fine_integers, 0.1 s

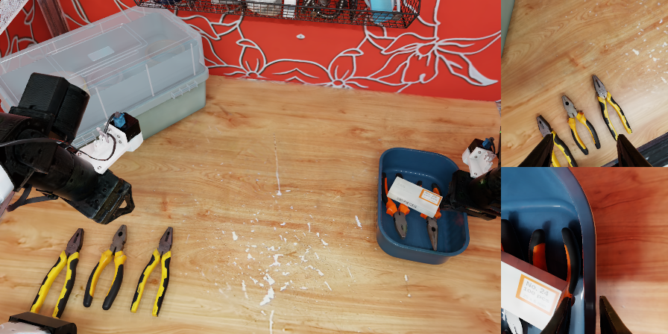R 390 -353 40, 27 15 -95, -9 -98 -18, 26. L 230 257 186, 36 -18 -92, -46 -89 -1, 61. Camera -109 1 724, 62 7 -78, 13 -99 1
38982,-35275,4017,-29380,1692,-4009,2610,22985,25711,18641,29027,-7165,6117,6133

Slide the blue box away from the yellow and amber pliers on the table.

38333,-35794,6173,-29541,1531,-3714,2726,22980,25694,18642,29016,-7193,6135,6115
